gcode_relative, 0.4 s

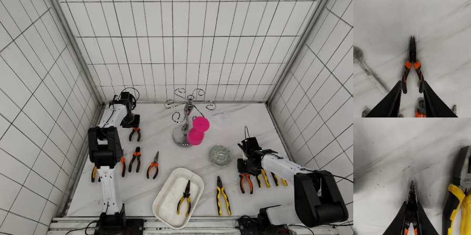R 253 -281 16, 23 -4 -97, -10 -99 2, 16. L 494 306 75, 26 -2 -97, -4 -100 1, 38. Camera -132 57 884, 65 0 -76, -1 -100 -1

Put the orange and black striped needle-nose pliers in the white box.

T1 G91 G1 X-6.9 Y3.5 Z36.6 A0.1 B0.0 C-0.2 S0.0
T2 G91 G1 X26.2 Y-2.4 Z-25.9 A-0.2 B-1.5 C-0.3 S30.7
